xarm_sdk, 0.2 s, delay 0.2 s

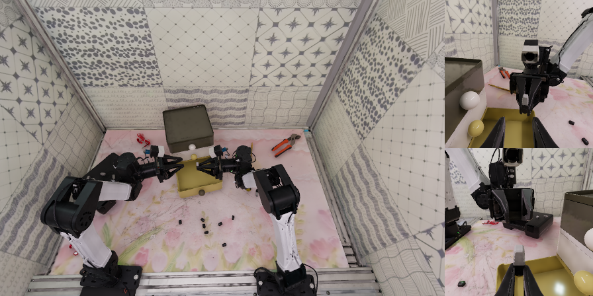R 379 25 158, -13 99 2, 99 14 -7, 11. L 370 99 198, 32 -95 2, -94 -32 7, 31. Camera -91 -79 908, 61 2 -79, 4 -100 1
right.set_servo_cartesian([378.7, 24.6, 158.4, -71.6, -85.5, -10.6])
right.set_gripper_position(98)
left.set_servo_cartesian([369.7, 99.0, 197.6, 75.9, -85.7, 32.9])
left.set_gripper_position(287)

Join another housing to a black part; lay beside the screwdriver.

right.set_servo_cartesian([380.7, -34.8, 123.6, -111.5, -55.1, 3.9])
right.set_gripper_position(0)
left.set_servo_cartesian([334.2, 208.0, 160.5, 121.7, -55.6, 16.5])
left.set_gripper_position(296)
